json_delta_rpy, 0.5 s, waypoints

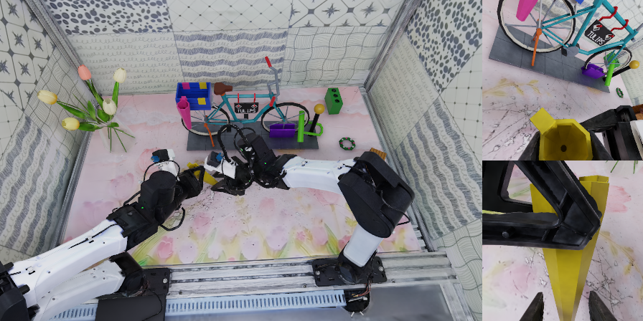R 258 64 111, 8 82 -57, 99 -13 -5, 36. L 265 116 167, 80 -41 -43, -9 -80 60, 36. Camera -117 2 858, 51 -2 -86, -5 -100 -1

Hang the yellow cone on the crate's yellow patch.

{"right": {"position": {"x": -0.5, "y": 0.1, "z": -0.6}, "rotation": {"roll": 0.1, "pitch": 0.0, "yaw": 0.0}, "grip": 0.00}, "left": {"rotation": {"roll": 0.0, "pitch": 0.0, "yaw": -0.1}, "grip": 0.00}}
